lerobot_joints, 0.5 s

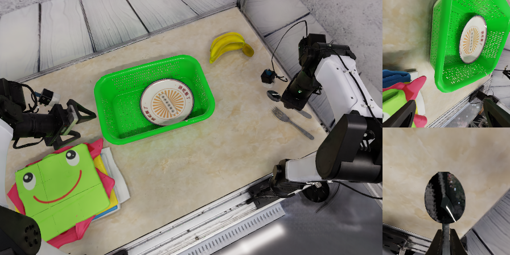R joints -30 82 63 -70 0 -61, 206 -430 113, 2 -3 -100, 51 -86 3, 8. L joints -4 110 97 -71 39 -11, 377 172 168, 5 -63 -77, 7 -77 63, 87. Camera 4 2 809, 34 -15 -93, -42 -91 0
{"right_j1.pos": -30.3, "right_j2.pos": 81.8, "right_j3.pos": 62.6, "right_j4.pos": -69.6, "right_j5.pos": 0.4, "right_j6.pos": -61.1, "right_grip.pos": 9, "left_j1.pos": -3.7, "left_j2.pos": 109.7, "left_j3.pos": 96.9, "left_j4.pos": -70.9, "left_j5.pos": 38.8, "left_j6.pos": -11.2, "left_grip.pos": 100}

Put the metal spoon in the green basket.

{"right_j1.pos": -0.3, "right_j2.pos": 91.7, "right_j3.pos": 79.1, "right_j4.pos": -76.0, "right_j5.pos": -1.1, "right_j6.pos": -40.9, "right_grip.pos": 0, "left_j1.pos": -3.7, "left_j2.pos": 109.7, "left_j3.pos": 96.9, "left_j4.pos": -70.9, "left_j5.pos": 38.8, "left_j6.pos": -11.2, "left_grip.pos": 100}
